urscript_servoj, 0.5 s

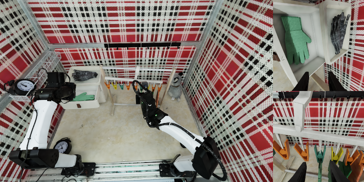R joints 41 78 61 7 33 5, 385 -92 326, 98 13 -14, 13 -99 -1, 41. L joints 5 81 96 -58 -3 -82, 375 343 335, 72 12 -68, 69 -10 72, 32. Camera -122 -62 885, 67 1 -75, 1 -100 0
servoj([0.7191, 1.3569, 1.0677, 0.1262, 0.5761, 0.0883]) # right
rq_move(139) # right
servoj([0.0825, 1.4074, 1.6688, -1.0099, -0.0524, -1.4241]) # left
rq_move(165) # left

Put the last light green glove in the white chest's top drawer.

rq_move(136) # right
servoj([-0.2380, 1.2047, 1.3348, -0.7109, -0.3370, -1.1797]) # left
rq_move(163) # left
